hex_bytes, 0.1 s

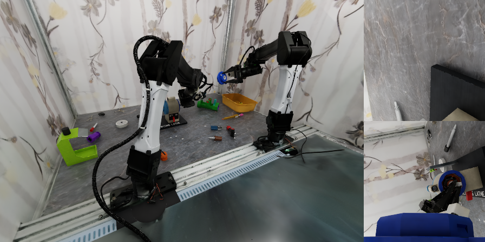R 256 191 885, -96 26 0, 26 95 -14, 50. L 5 324 796, -25 70 66, 30 71 -64, 12. Camera 430, 0 48 88, 100 0 0

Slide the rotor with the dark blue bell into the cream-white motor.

800800800800800800E91800800800800800800BC9
